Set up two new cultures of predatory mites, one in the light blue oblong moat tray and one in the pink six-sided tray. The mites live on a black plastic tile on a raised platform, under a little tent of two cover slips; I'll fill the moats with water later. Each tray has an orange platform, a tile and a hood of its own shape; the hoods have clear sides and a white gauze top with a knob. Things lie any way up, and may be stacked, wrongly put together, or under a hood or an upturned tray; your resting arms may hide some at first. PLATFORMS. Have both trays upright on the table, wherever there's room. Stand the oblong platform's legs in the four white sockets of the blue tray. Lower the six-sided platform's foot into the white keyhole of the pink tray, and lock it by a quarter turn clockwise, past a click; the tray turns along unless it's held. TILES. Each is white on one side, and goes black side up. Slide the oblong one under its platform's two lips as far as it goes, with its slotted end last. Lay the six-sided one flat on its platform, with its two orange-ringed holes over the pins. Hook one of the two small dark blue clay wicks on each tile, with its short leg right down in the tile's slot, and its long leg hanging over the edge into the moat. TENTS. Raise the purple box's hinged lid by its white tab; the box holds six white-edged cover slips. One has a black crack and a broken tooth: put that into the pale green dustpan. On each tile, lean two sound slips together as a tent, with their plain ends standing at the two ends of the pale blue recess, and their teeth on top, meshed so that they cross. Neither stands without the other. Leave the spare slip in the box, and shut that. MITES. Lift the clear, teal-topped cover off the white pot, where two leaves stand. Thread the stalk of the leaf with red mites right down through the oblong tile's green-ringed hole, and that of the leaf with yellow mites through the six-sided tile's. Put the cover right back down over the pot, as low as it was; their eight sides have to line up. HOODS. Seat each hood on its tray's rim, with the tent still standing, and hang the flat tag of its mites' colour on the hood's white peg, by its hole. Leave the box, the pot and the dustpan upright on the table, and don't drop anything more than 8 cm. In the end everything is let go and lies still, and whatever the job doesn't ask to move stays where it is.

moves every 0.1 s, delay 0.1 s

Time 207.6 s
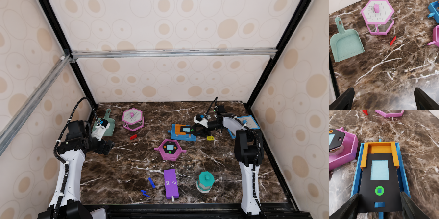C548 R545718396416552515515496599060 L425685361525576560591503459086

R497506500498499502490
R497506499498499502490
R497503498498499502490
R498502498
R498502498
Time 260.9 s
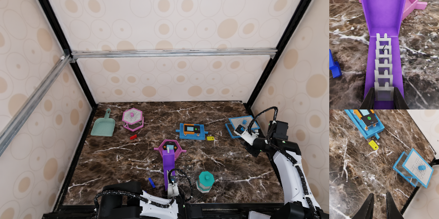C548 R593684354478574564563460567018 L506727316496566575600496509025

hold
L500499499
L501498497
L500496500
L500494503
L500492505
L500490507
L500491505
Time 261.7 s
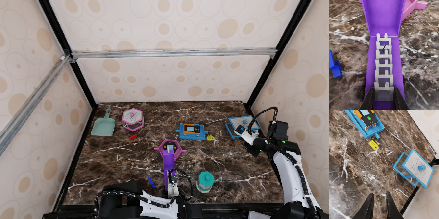C548 R593684354478574564563460567018 L506727316495566575600497509025

L501492503
L501493501
L501494500
L501492503
L500491505
L500490506
L500488507
L500488508
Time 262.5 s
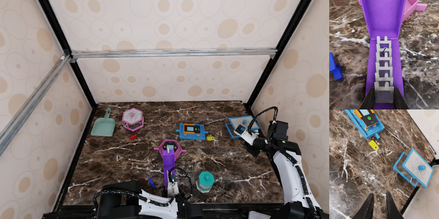C548 R593684354478574564563460567018 L505726317495566575600498509025

L500488508
L501489506
L501491505
L501492504
L501492503
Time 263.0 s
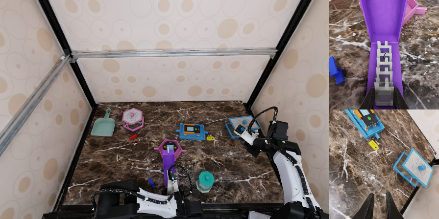C548 R593684354478574564563460567018 L505725319495566575600498509025

L501492503
L501492503
L502493502
L504495499
L505497499
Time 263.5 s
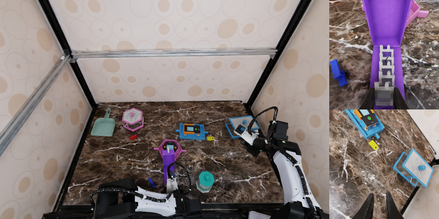C548 R593684354478574564563460567018 L504723320494566575599498510025

L504499499
L503500499
L502500499
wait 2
R487503494500503502523 L501492498
R474505488500505504523 L502485496
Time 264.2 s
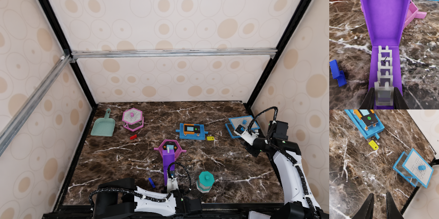C548 R593684354478574564563460567023 L505723320495566575599497510025

R470506485500507505513 L501482496
R470504486501510506500 L499480493
R472503488501514506500 L495482491
R469505486501515507500 L493482489
R481502493501514506500 L493487491
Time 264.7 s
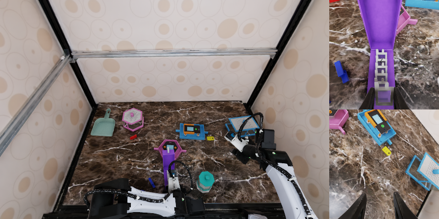C548 R578686347475573564567465566040 L507715318497566575600495508025

R483502494502516506500 L488491498
R480503494502517506500 L482493503500500502500
R470505488502516507500 L479493506
R481501494502515506500 L481498505
R484500497503517506500 L475498511500502503500
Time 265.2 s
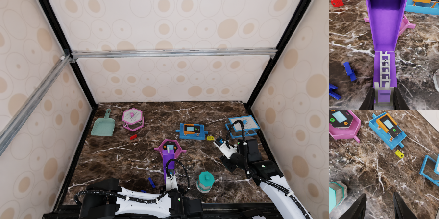C548 R564689340476572565573470561040 L504710318499566575599493508025

R481501496503519506500 L468499515500504503500
R471504490503518507500 L460496519500506503500
R482500496503516506500 L474496514500505501500
R486500499504518507500 L478497513500507502500
R483501498504520508500 L476500514499508503500
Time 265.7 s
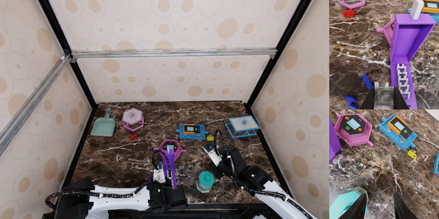C548 R552691334479572566580474554040 L492705324500565576600494505025

R471505491504518508500 L466499517499508503500
R479504496503516507500 L476499512498507501500
R482504498504518507500 L480499511498509501500
R480503498504519508500 L479502513497510502500
R470506492504518509500 L471501516497511502500
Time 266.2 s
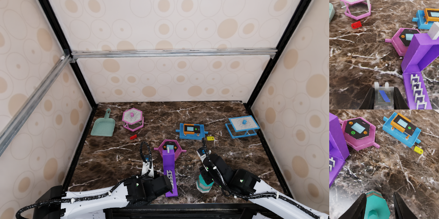C548 R541694329483571568587478545040 L479701331503563578600495500025

R477502497505516508500 L482500512497510501500
R478498499506517510500 L486499511498512501500
R474496499507517511500 L486501513497514501500
R466499494507517511500 L477500517497513501500
R473498497506515510500 L487498513498513499500
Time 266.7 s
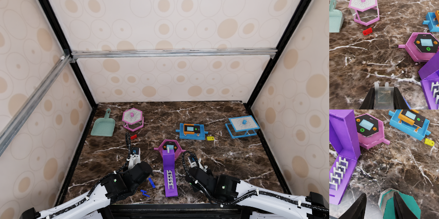C548 R530700324487571569592482536040 L464698338504563577600498497025

R475500498506515510500 L493497513499516499500
R474502498507516511500 L491498514499517499500
R468507494507515510500 L482495519500516498500
R474504495506513509500 L493494516501515497500
R477506497506513509500 L497492517502518497500
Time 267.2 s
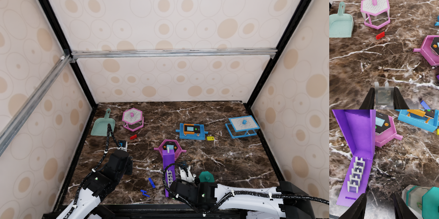C548 R518706319491570571596487526040 L449695344505566575600500494025

R476508498507513509500 L496487520503520496500
R471516494507513508500 L485481526505518496500
R478512497506511507500 L496478524506517495500
R483513499506510507500 L499477525507519496500
R485514501507510507500 L495477526508519496500
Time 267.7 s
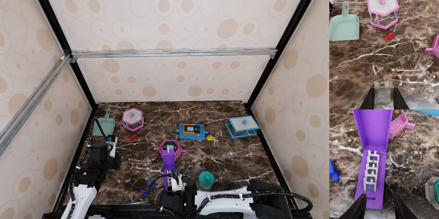C548 R508713315494570572598492516040 L438694348511569572599499486025

R483518500507508506500 L485475527508517496500
R486517500507507505500 L490477524508516497500
R491505503507506505500 L497479521508517497500
R494496506507505504500 L500482518507515496500
R496493506507504503500 L499484517507513496500
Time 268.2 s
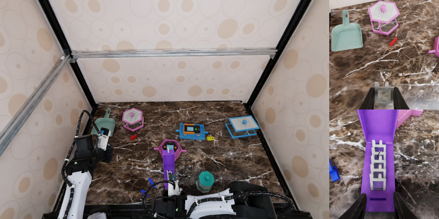C548 R504721314495569572599497510040 L429690356519568571597499476025

R498494506507503501500 L499485516506511496500
R500495506506502500500 L501486514506510496500
R500496506506502500500 L502487513506510496500
R500496505506502500500 L502487513506509496500
R500497504505502500500 L501488513506508496500
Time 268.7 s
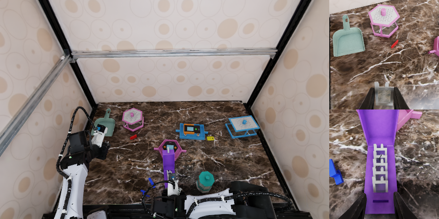C548 R503720315496567574600498508040 L426688358522568570596498472025

R500498502 L501488513506508496500
R501498501 L502488512506507496500
L504489511506507496500
L506490510506506496500
L507491509506506496500
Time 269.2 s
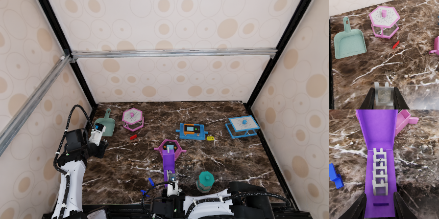C548 R503719315497564577600498506040 L424687359524568570595499469025

L507491509506505496500
L506491509506505496500
L506491509506505496500
L505492509505504496500
L504492508505504497500
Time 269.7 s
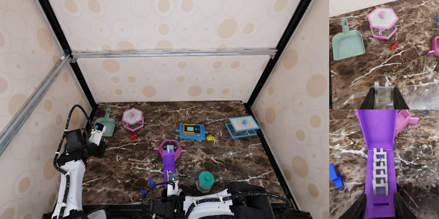C548 R503719315497564577600498506040 L425687360526567570594497467025

L503492506504503498500
L502494503503501499500
L501497502
hold
hold
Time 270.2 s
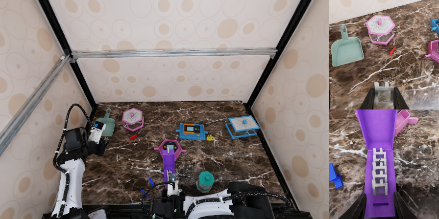C548 R503719315497564577600497506040 L426685362530563572593496464025

hold
L500502499
L500502499
hold
L500502499
L499502499
L499502499
hold
R500504503
R499507506
R499509507
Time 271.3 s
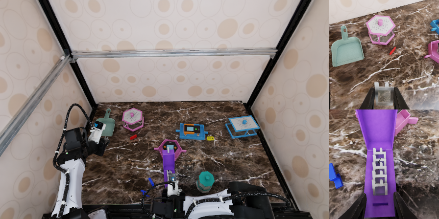C548 R503719315496564577600498507040 L426685362530563572594496465025

R500510506
R500512507
R500513508
R500515508
R501515508
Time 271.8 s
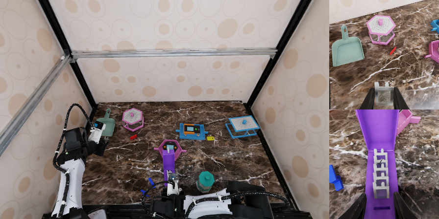C548 R503720317496564577600499506040 L425685362529563572594496465025

R501513506
R500510505
R500508504
R500508503
R501508503
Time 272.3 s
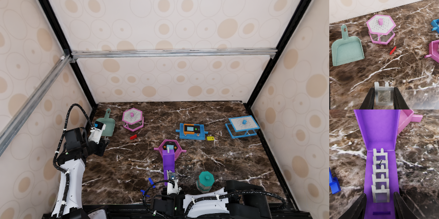C548 R502722318495564577600499507040 L425685362529563572594496465025

R501508503
R502506503
R501504502
hold
hold
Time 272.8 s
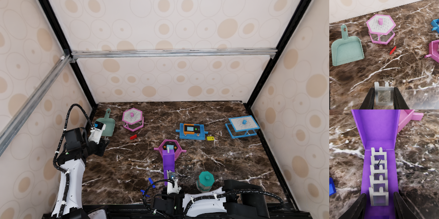C548 R503724319496564577600498507040 L425685362529563572594496465025

hold
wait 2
R501500500500500500495
R501500500500500500495
R500500500500500500494
R500499500500500500494
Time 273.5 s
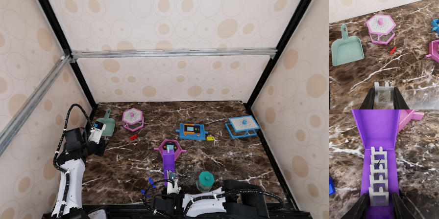C548 R503724318496564577600497507036 L425685362529563572594496465025

R499499500500500500494
R499499500500500500494
R499499500500500500494
R499499500500500500494
R500499500500500500494
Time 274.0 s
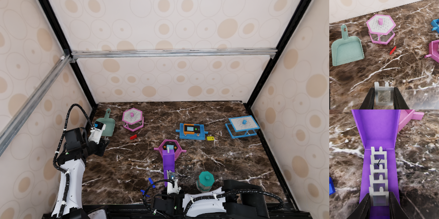C548 R503724318496564577600497507026 L425685362529563572594496465025

R500499500500500500494
R500499500500500500495
R500499500500500500495
R500499500500500500507
hold
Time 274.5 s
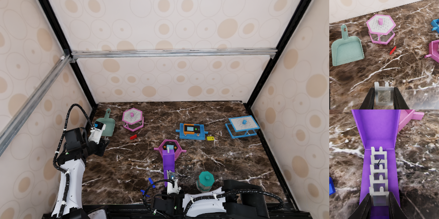C548 R503724318496564577600497507025 L425685362529563572594496465025

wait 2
R499498498
R499497497
R499495500
R500493504
R500491506
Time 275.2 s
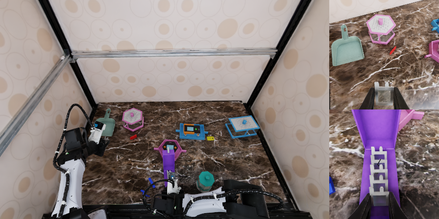C548 R503724318496565576600497507025 L425685362529563572594496465025

R499489507
R498490506
R498490504
R498491503
R498491502
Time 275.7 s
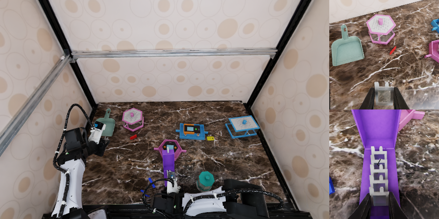C548 R503724319497566575600496508025 L425685362529563572594496465025

R499490504
R499488507
R499487508
R498486509
R498484511502501502500
R498483512503501502500
R498483511503501503500
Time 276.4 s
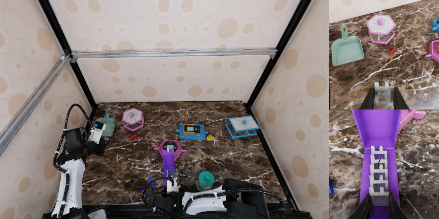C548 R503724319497567574600495508025 L425685362529563572594496465025

R497483509504501503500
R497483508504501504500
R497483508504502504500
R497483508504502504500
R497483508504502504500
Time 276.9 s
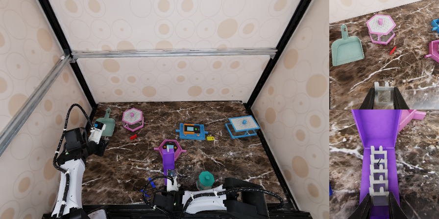C548 R503724320498567574599494508025 L425685362529563572594496465025

R497484507504502504500
R497486505504501504500
R497491501503500502500
R498498499
R500506497
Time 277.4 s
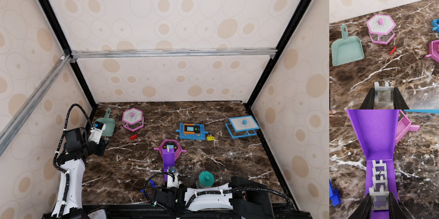C548 R503717323496563577600499505025 L425685362529563572594496465025

R501510496
R501510496
R501510496
R501509496
R502508497
R502505498
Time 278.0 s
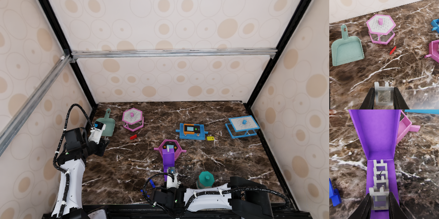C548 R502719323497563577600498506025 L425685362529563572594496465025

R501504498
R501504499
R501493497 L513503502501507499500
R502483495 L526507505502513497500
R503472490 L538511508504520495500
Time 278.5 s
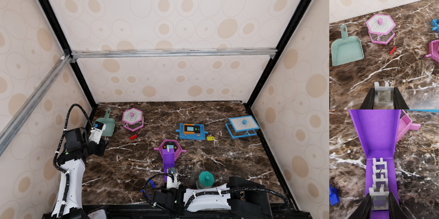C548 R503720322498564577600495507025 L428686362532563571593496462025

R502461487 L545513511505524494500
R500463490500501504500 L533509511505518495500
R510467498497500502500 L534507511506519495500
R520474505494499499500 L537506512508521494500
R518479506494499499500 L531505510506518495500
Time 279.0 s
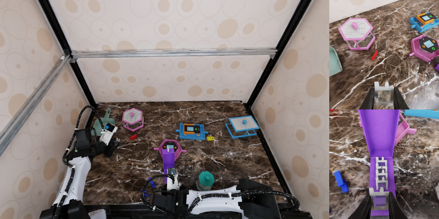C548 R503711318496566575600496509025 L440691364550559563582492444025

R523480512490495497500 L534508510506520494500
R526483515485491494500 L538506510507521494500
R523486512487491494500 L533505509506518495500
R519486512486487496500 L535507508506519494500
R515488511484482497500 L537507509507521493500
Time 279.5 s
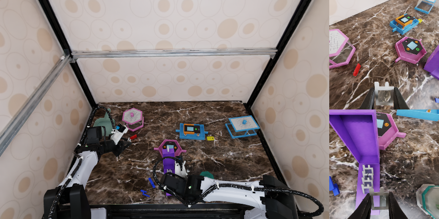C548 R512705324495575566599495512025 L453695367566554553567490427025

R511489508487484498500 L532505507506518494500
R511487513487482501500 L535506508506520493500
R506486512487478503500 L537502510508521493500
R502486509490481505500 L532499509508518494500
R501483513491480507500 L535499510508520493500
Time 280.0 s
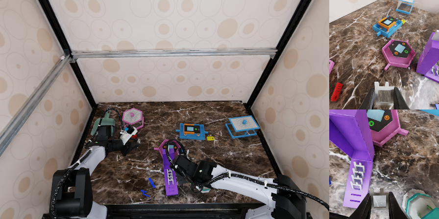C548 R519704330489586549596497528025 L466701369579548537549487414025

R497481514492476510500 L537498511509521492500
R495481511494479510500 L531497511508518493500
R496480515496478512500 L534501508507520492500
R493480515497475515500 L537501507507522492500
R490479512498479514500 L531499507506518492500
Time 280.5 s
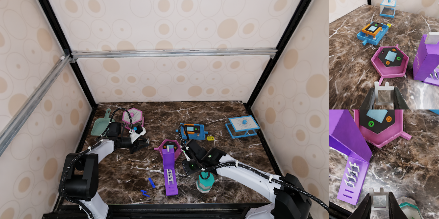C548 R524703335475590535589507546025 L479704372588542522529490405025

R490479518501479516500 L535503504505520492500
R487481519502476517500 L536505503504521491500
R487485515503479515500 L530503504504518492500
R489485520505479517500 L529505500502517493500
R487483521507477519500 L527505497501517493500
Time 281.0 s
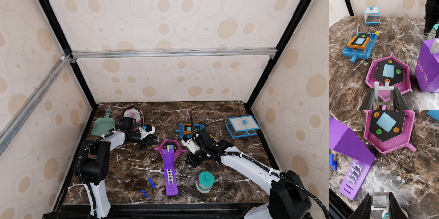C548 R526702341458587525577519561025 L492706376593535505506496400025

R486483524510475522500 L533508499500515493500
R487483528512475523500 L539515495499512494500
R484481527515474524500 L528513491497508495500
R482480526517474525500 L516506495498504496500
R482480527519475525500 L505503498497502496500
